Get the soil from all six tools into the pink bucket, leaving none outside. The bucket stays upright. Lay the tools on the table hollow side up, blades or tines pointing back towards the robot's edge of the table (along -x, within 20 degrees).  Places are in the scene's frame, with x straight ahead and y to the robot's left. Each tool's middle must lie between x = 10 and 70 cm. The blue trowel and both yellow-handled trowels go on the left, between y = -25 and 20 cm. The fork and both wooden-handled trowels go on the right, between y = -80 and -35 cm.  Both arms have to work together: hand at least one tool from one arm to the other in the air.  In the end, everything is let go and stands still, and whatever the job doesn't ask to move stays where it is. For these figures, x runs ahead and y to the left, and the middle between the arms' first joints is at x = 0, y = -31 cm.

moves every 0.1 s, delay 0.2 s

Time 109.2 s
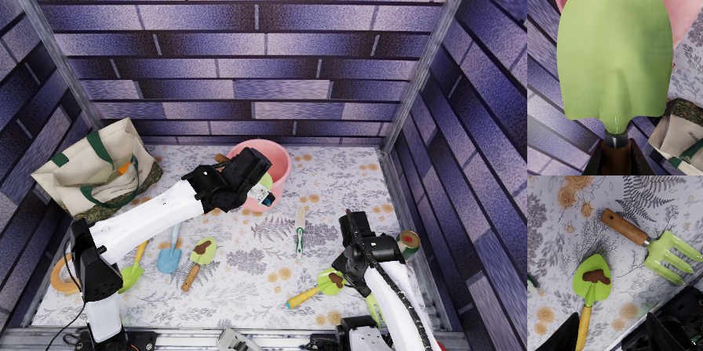C551 R557695319515597519565505424060 L481654378497556583438564455022

L499520455477520505490
L500527454476520507490
L500531454475521508490
L500532454474521508490
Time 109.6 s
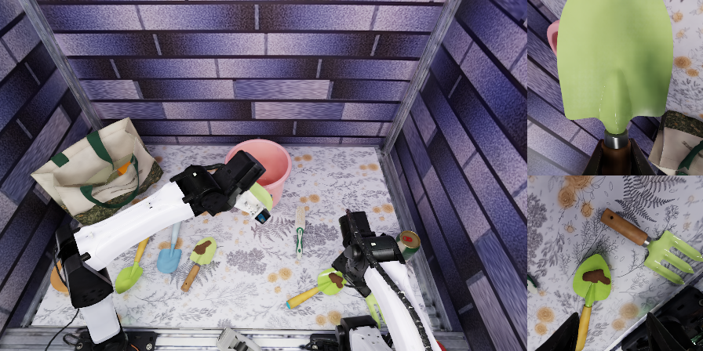C551 R557695319515597519565505424060 L482659367507571570429553454022

L499531454474520508490
L500530453474520507490
L499532451474521508490
L497536450474521508490
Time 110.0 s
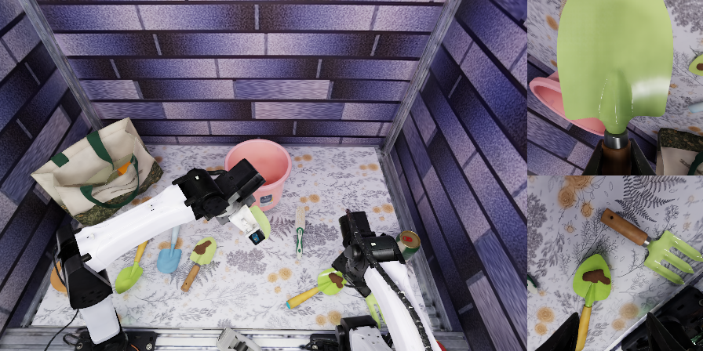C551 R557695319515597519565505424060 L482667358511584554420539455022

L496528461479516507490
L496527461479516507490
L497528460478516507490
L496526464481514506490
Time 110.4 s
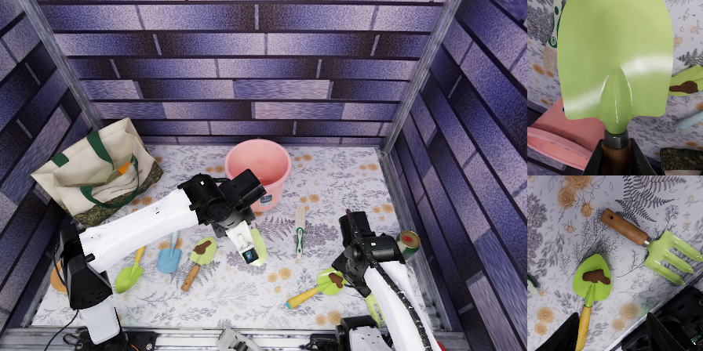C551 R557695319515597519565505424060 L483676347513593534411526462022

L498531461478515507490
L502532459476516507490
L502526465480514506490
L508528467479513506490
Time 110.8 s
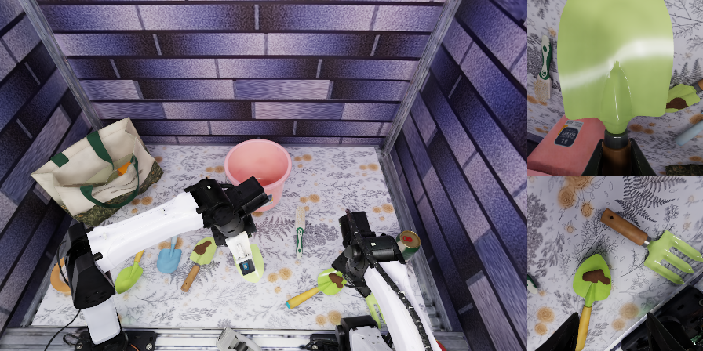C551 R557695319515597519565505424060 L484683340511598518406517469022

L514526468479513505490
L517526470479512504490
L520528473480511503490
L520527475482510502490
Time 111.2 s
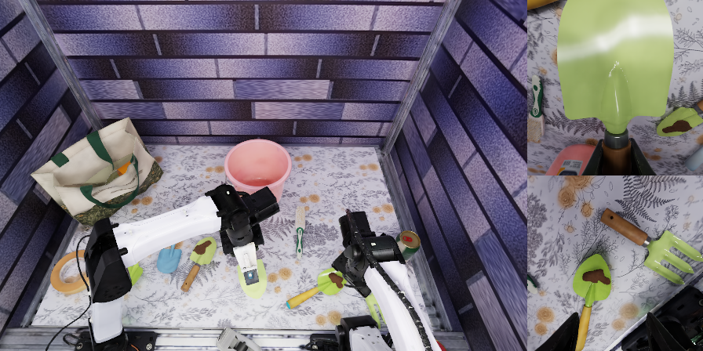C551 R557695319515597519565505424060 L488692334507600505403508475022

L522527478483510501490
L515519480486508501490
L510522482488507501490
L506522484489505500490
